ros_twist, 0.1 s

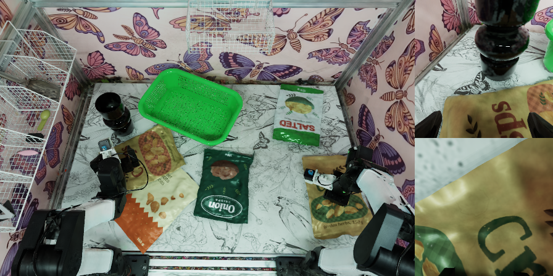R 237 -411 35, 1 -3 -100, 89 -46 2, 44. L 367 355 84, 85 32 -41, 34 -94 -3, 93. Camera 19 14 897, 45 1 -89, 1 -100 0

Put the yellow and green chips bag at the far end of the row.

right_twist: {linear: {x: 0.000, y: 0.000, z: 0.000}, angular: {x: 0.03, y: 0.01, z: -0.02}}
right_gripper: {position: 0.041}
left_twist: {linear: {x: 0.000, y: 0.000, z: 0.000}, angular: {x: 0.00, y: 0.00, z: 0.00}}
left_gripper: {position: 0.093}
